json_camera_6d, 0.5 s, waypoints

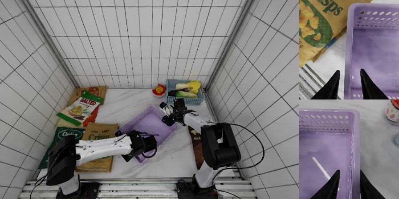R 106 132 853, -44 21 87, 70 -53 48, 44. L -120 285 700, -31 37 88, 70 -54 47, 42. Camera 801, 0 -65 -76
{"right": {"position": [0.106, 0.132, 0.853], "rotation": [-0.562, -0.823, -0.087, 0.701, -0.529, 0.479], "gripper": 0.044}, "left": {"position": [-0.120, 0.285, 0.700], "rotation": [-0.643, -0.760, 0.092, 0.701, -0.535, 0.472], "gripper": 0.042}}

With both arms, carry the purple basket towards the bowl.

{"right": {"position": [0.107, 0.124, 0.854], "rotation": [-0.554, -0.825, -0.112, 0.701, -0.534, 0.473], "gripper": 0.014}, "left": {"position": [-0.118, 0.290, 0.705], "rotation": [-0.647, -0.757, 0.093, 0.700, -0.542, 0.465], "gripper": 0.013}}
